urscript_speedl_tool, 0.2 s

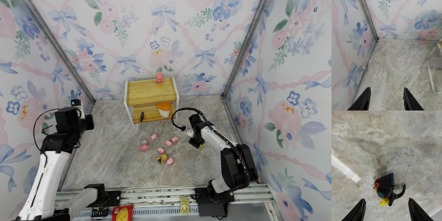R 172 822 401, 7 97 22, 58 -22 79, 60. L -429 563 410, -26 53 81, 97 13 22, 50. Camera 892, -3 78 62, 100 3 0

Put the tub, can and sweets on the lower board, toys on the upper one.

speedl(in_tool([0.002, -0.001, -0.002, 0.01, 0.00, 0.01]), a=5) # right
rq_move(90) # right
speedl(in_tool([-0.081, -0.085, -0.010, 0.12, -0.11, -0.19]), a=5) # left
rq_move(115) # left
